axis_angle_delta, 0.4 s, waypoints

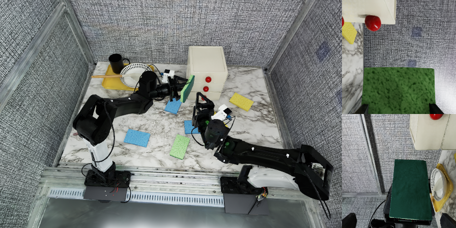R 266 -79 268, 97 26 2, 1 3 -100, 91. L 366 -40 247, 27 -96 -4, 4 -3 100, 56. Camera -200 6 900, 54 3 -84, 5 -100 0

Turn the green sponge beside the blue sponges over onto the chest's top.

right position: -0.1 0.1 -0.9; rotation: -0.96 0.26 0.06 2.4; gripper: 9.3
left position: 0.3 -0.3 1.6; rotation: -0.52 -0.86 0.00 2.9; gripper: 1.6
